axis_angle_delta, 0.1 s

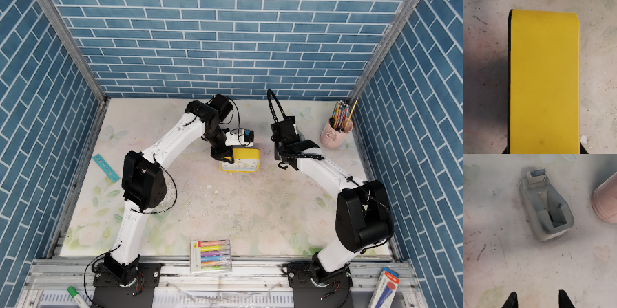R 411 -241 119, 58 -28 -76, -15 -96 24, 31. L 373 -20 128, -8 -44 -89, -100 1 8, 41. Camera -98 -5 909, 52 -2 -85, 0 -100 2

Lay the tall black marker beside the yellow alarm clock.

right position: 4.1 -6.9 4.5; rotation: -0.36 -0.72 -0.60 25.6; gripper: 3.6
left position: -0.2 -0.8 -1.2; rotation: 0.10 0.97 0.24 4.7; gripper: 0.0
